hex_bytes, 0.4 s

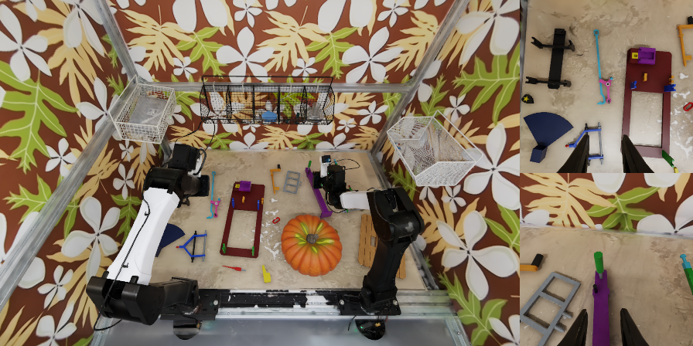R 271 790 632, -13 47 87, 99 3 14, 30. L -206 611 427, 0 86 51, 100 0 0, 30. Camera 881, 0 78 63, 100 0 0

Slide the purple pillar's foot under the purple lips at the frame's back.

7D07E58E98188677F0AD2800800800800800800AC8
